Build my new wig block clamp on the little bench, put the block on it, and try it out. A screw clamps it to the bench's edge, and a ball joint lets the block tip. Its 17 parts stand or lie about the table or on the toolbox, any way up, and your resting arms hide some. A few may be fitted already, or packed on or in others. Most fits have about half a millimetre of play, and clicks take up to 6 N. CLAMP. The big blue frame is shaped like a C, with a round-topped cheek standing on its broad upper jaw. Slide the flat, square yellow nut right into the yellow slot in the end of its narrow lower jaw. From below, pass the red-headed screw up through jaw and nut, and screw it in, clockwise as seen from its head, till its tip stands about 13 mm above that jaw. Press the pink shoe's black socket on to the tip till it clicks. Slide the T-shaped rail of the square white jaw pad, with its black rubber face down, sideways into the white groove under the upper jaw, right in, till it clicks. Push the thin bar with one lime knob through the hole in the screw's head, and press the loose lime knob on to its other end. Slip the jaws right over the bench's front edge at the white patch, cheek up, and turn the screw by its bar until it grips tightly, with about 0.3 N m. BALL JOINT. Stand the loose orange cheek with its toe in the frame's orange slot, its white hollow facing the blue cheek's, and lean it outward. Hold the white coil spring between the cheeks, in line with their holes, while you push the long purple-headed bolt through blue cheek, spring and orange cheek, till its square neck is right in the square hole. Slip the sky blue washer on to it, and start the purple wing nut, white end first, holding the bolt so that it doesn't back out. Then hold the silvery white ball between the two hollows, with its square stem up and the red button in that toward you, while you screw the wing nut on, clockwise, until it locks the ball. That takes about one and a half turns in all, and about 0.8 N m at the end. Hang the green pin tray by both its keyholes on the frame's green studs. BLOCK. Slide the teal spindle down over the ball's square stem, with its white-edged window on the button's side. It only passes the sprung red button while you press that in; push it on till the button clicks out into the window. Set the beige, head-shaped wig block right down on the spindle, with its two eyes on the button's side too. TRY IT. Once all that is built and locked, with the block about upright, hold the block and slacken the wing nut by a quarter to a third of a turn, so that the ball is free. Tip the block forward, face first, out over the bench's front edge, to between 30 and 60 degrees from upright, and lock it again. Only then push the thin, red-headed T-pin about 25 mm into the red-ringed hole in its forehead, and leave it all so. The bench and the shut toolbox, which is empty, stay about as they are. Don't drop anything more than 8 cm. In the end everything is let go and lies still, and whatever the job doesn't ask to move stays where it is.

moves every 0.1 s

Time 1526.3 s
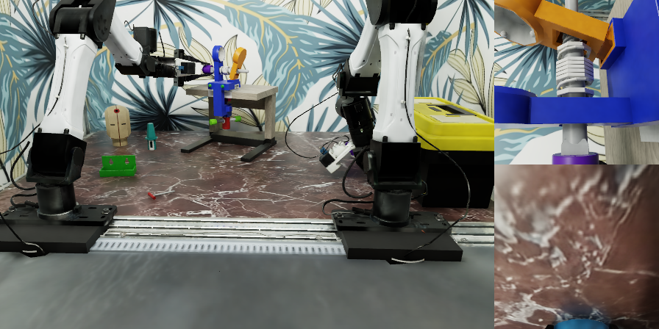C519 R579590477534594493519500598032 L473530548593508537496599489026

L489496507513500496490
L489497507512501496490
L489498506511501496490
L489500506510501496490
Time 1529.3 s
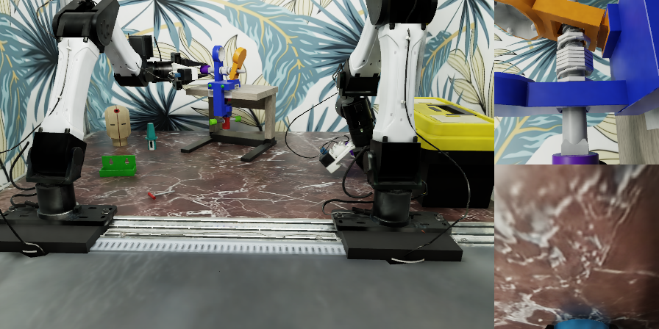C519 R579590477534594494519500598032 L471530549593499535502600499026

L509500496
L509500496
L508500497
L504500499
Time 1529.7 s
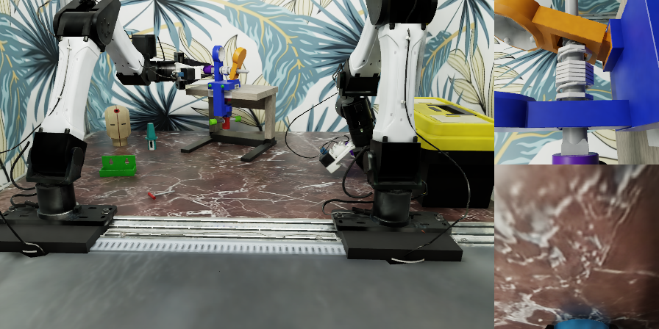C519 R579590477534594494519500598032 L474530547594500535501600498026

hold
L497501502
L497500502
L497501502
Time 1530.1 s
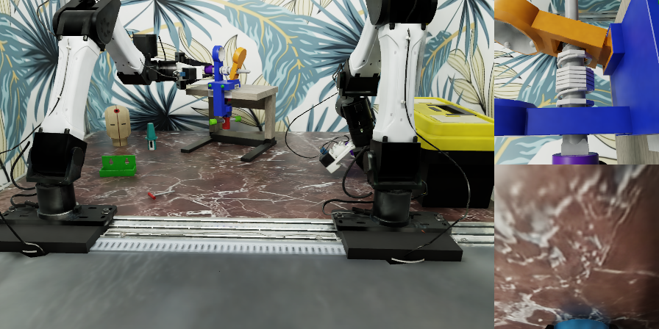C519 R579590477534594494519500598032 L475530547593500536501600498026

L497501502
L497501502
L497500502
L497500502
L497500502
L498500502
hold
L501500501
L503500500
L505500499
L505499499501499500490
L506500498
L508500497
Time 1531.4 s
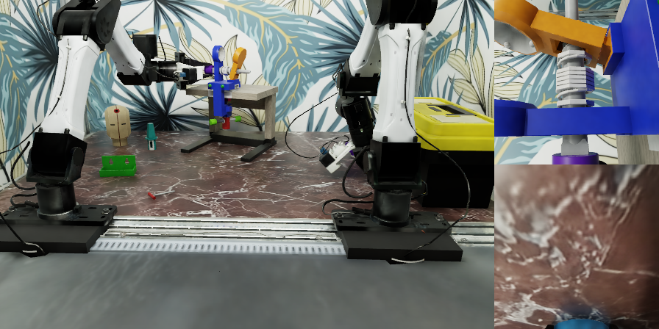C519 R579590477534594494519500598032 L475530547593500537501600499026

L508500497
L507500498
L508500498
L507500498
L507500498
L507500498
L507500498
L507500498
L507500498
L507500498
L507500498
L507500498
L507500498
L505503498496501502490
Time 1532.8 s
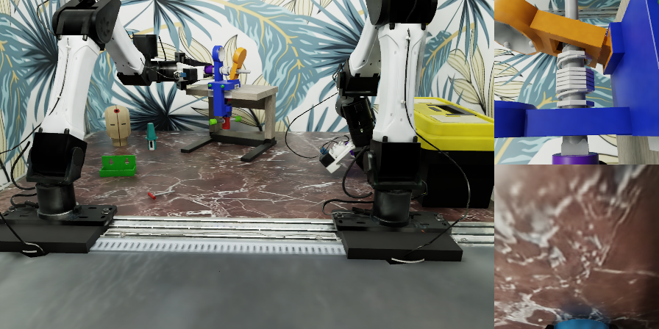C519 R579590477534594494519500598032 L475530547593500538501600499026

L504506499492501503490
L503506499491501504490
L503506499490501504490
L502506499490502504490
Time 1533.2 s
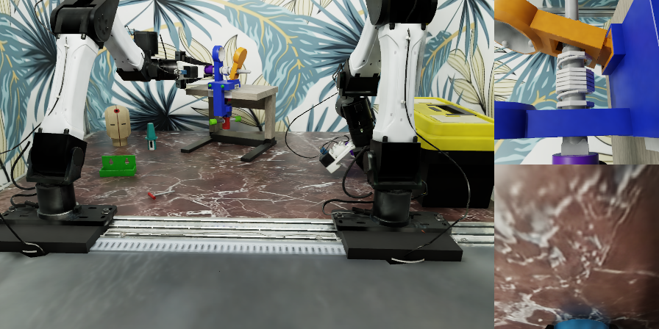C519 R579590477534594494519500598032 L475530547592504539498600494026

L501506500490502503490
L501506500490502503490
L500506500490502503490
L500503501492502503490
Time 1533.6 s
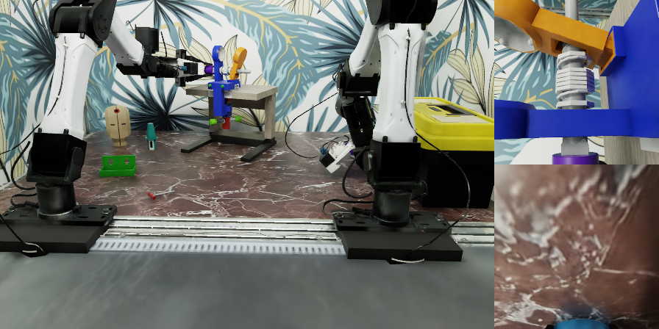C519 R579590477534594494519500598032 L475530547592509538496599487026

L499501501494502503490
L500497501500502501490
L502495501505502499490
L502494501507502498490
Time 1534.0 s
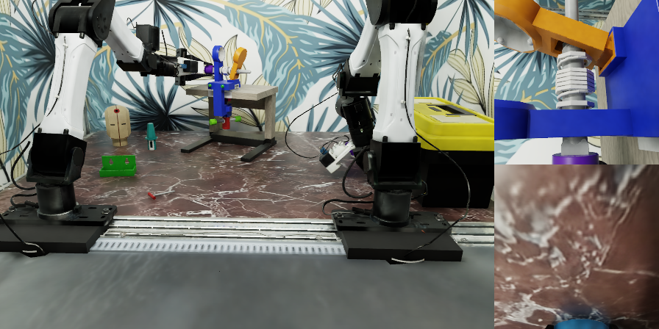C519 R579590477534594494519500598032 L475530547592511537494599485026

L503495500509502497490
L503494500510502496490
L503494500510502495490
L504495500509502495490
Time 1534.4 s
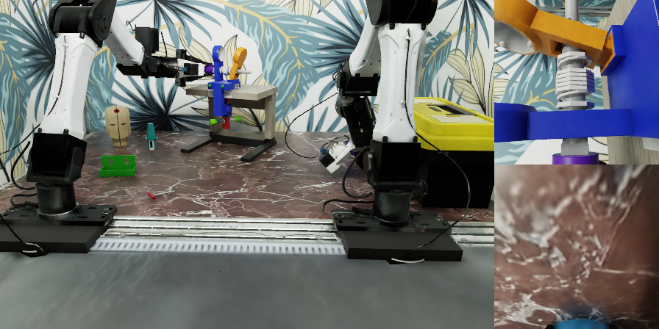C519 R579590477534594494519500598032 L475530547592507539496600492026

L504497500508503495490
L504499500508503495490
L504500500507503495490
L504500500505503496490
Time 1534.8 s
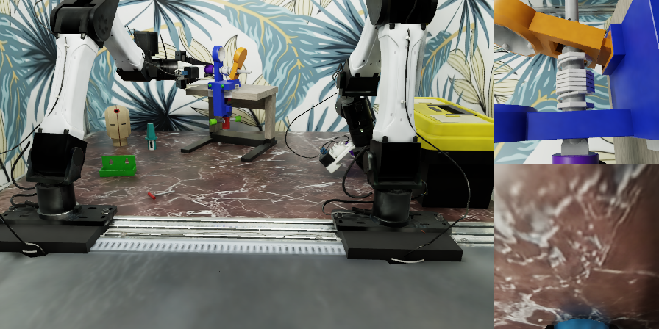C519 R579590477534594494519500598032 L475530547592503540498600496026

L504500500504503497490
L504500500503503498490
L504500500502503498490
L504501500502503498490
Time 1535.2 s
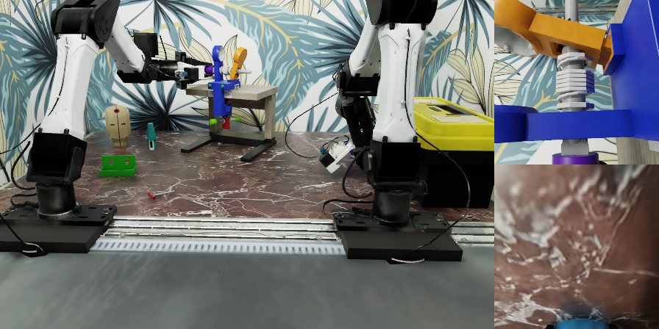C519 R579590477534594494519500598032 L475530547592501539499600499026

L504500500501503498490
L504500500501503499490
L503501500
L503500500
L503500500
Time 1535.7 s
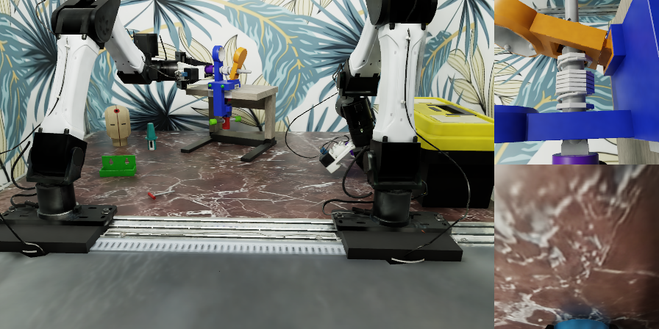C519 R579590477534594494519500598032 L475530547592501539500600499026

L504500500
L503500500
L503501500
L503500500
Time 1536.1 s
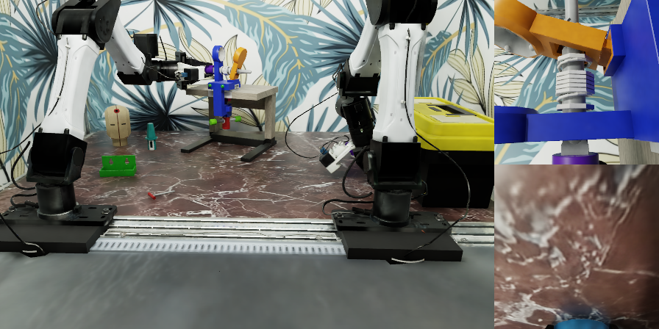C519 R579590477534594494519500598032 L475530547592500538500600500026

L503500500
L502500500
hold
hold
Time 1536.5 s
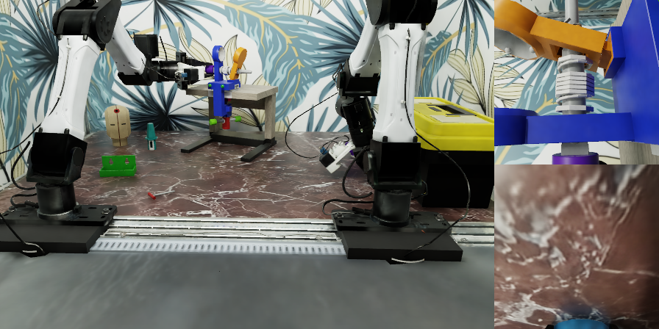C519 R579590477534594494519500598032 L475530547593500537500600500026

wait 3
L502502500497500500490
L502504500495500501490
L503504499494500502490
L504504499493499502490
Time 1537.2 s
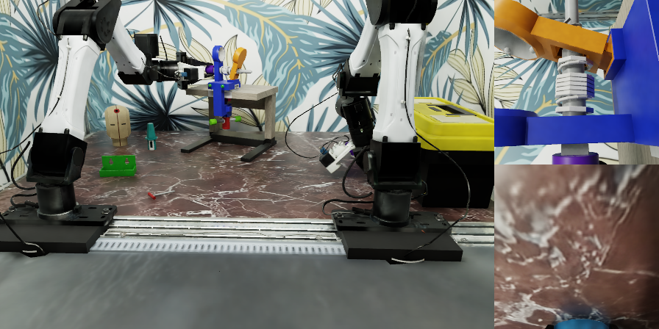C519 R579590477534594494519500598032 L476530546593500536500600498026

L504503499494499503490
L504501499495499503490
L504499499498498502490
L504497499501498501490
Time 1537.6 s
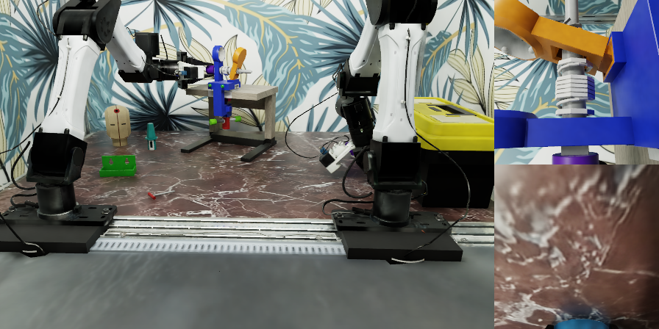C519 R579590477534594494519500598032 L476530546594502535500600496026

L505498498502498500490
L505498498502498500490
L505499498503498499490
L506500498503497499490
L506500498503497499490
L505500498502498499490
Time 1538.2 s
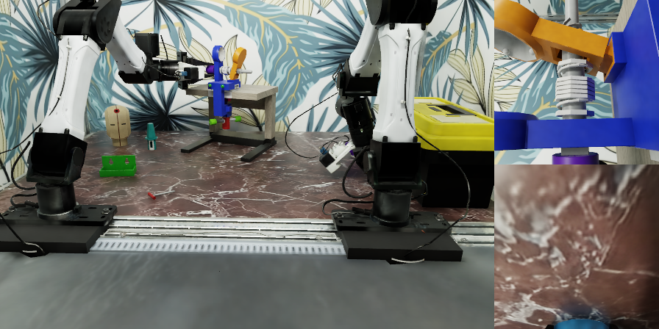C519 R579590477534594494519500598032 L476530546593501536500600497026

L505500498
L505500498
L505500498
L505500498
L505500498
L505500498
L505500498
L505500498
L505500498
L505500498
L505500498
L507501496501499500509
L509502493500500500500
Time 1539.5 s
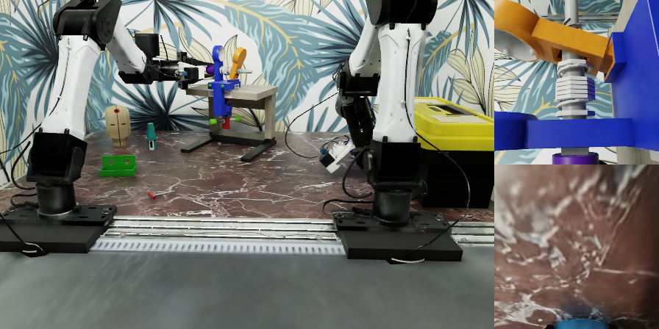C519 R579590477534594494519500598032 L476530546593501536500600497026

L510502492500501501500
L512502490499502501500
L513501489
L515501487499503501500
L515501487499503501500
L514501487499503501500
L514501487499503501500
L514501487499503501500
L514501487499503501500
L514501487499503501500
L514501487499503501500
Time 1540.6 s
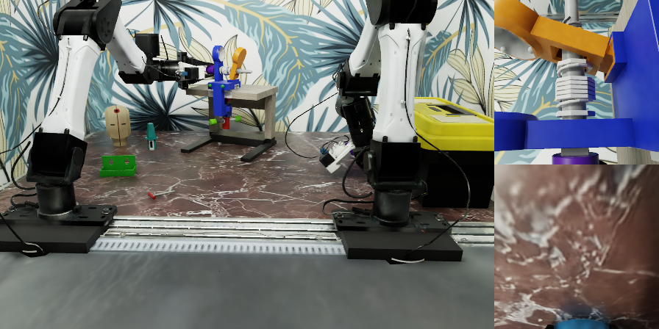C519 R579590477534594494519500598032 L476530546593501536500600497026

L514501487499503501500
L514501487499504501500
L514501487499504501500
L514501487499504501500
L514501487499504501500
L514501487499504501500
L514501487499504501500
L514501487499504501500
L512501489499502501500
L509501491
L507501493500500501500
L507501494
L504500496500499501500
L502500498500497501500
L502500498
L502500498
L502500498
L502500498
L502501498
L502500498
L502500498
L502500498
L502500498
L502500498
L502500497
L503500497
L502501498
L502500498
L503500498500496501500
L504499498500494501500
L503500498500493501500
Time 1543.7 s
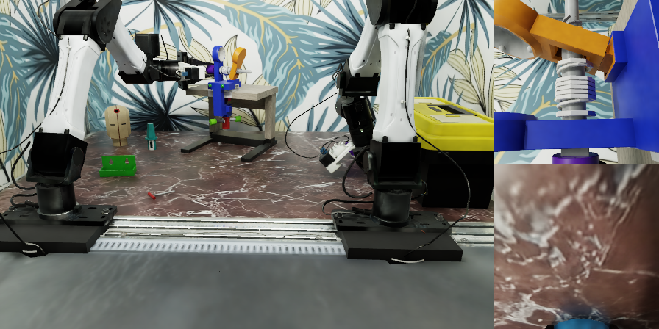C519 R579590477534594494519500598032 L476530547593501536500600498026

L503500497500492501500
L504500496499493501500
L506500494499495501500
L507500493499496501500
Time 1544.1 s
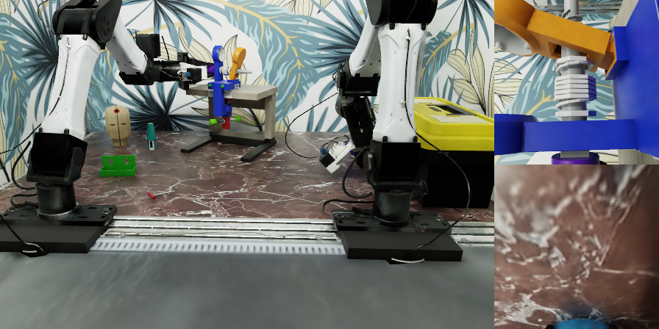C519 R579590477534594494519500598032 L476530547591500540500600498026

L508501492499497501500
L508501492
L508500492
L508501491
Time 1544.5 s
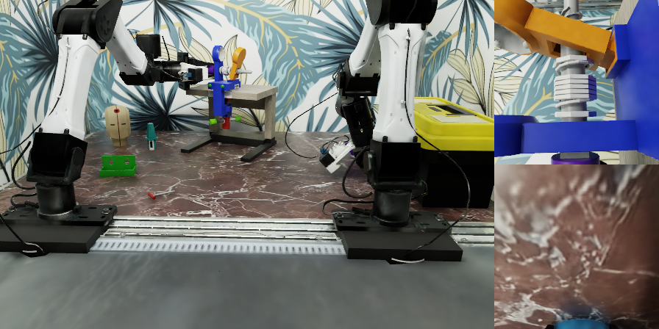C519 R579590477534594494519500598032 L476530547591500542500600499026

L508500491
L508500491
L508500491
L508501491
L508501491
L508500491
L508500491
L508500491
L508501491
L508501491
R494491497499500501490 L508501491
R489483493497500502490 L508500491
R482474502501502505490 L508500491
R475467511505503507490 L508501491
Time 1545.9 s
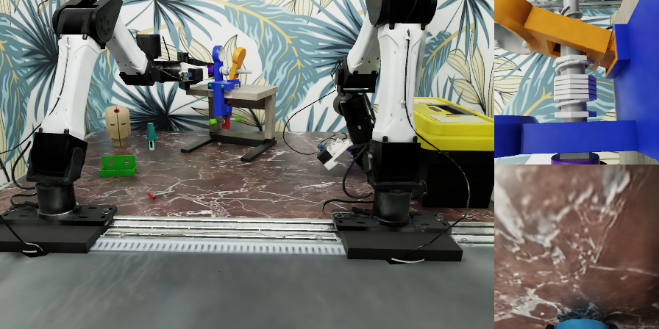C519 R577588479532594494519500598032 L477530547590500543500600499026

R472467521510506511490 L508501491
R471470525512508513490 L508501491
R479479515508507510490 L508500491
R477480515508507512490 L508500491
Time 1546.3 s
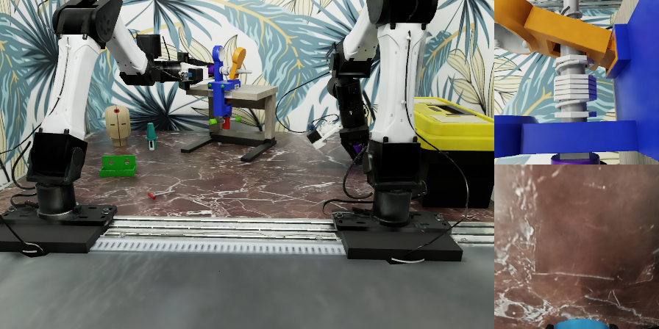C519 R570581487523597504525491596032 L477530547590500543500600499026

R473479519509507514490 L508500491
R476479518509506513490 L508501491
R473477522510506514490 L508500491
R471476524511506516490 L508501491
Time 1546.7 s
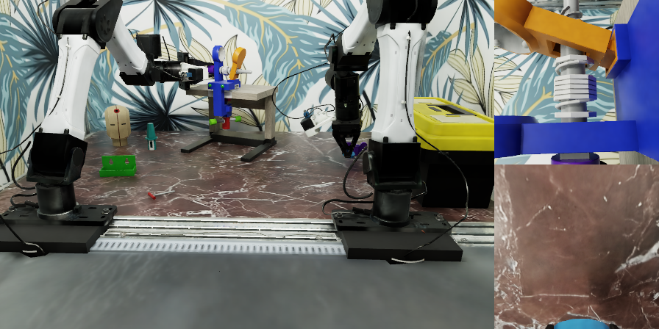C519 R564578493512599510532487594032 L477530547590500543500600499026

R474476523510506514490 L508501491
R470472527512506517490 L508500491
R466468529512506519490 L508500491
R460462534514506522490 L508500491
